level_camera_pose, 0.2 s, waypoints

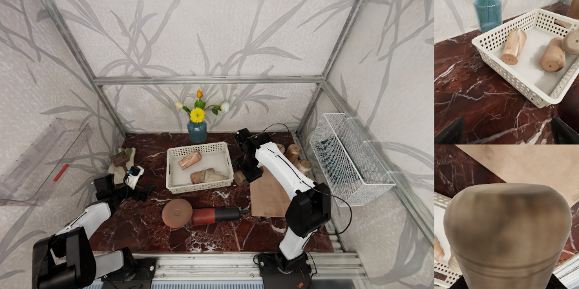R 116 693 407, -6 99 8, 50 10 -86, 62. L -333 751 408, 53 47 70, 80 -1 -60, 95. Camera 878, -1 76 65, 100 1 0
R529673352494599508550510414062 L417688352553547570580499440095

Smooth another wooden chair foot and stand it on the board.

R537670357506596528550522416022
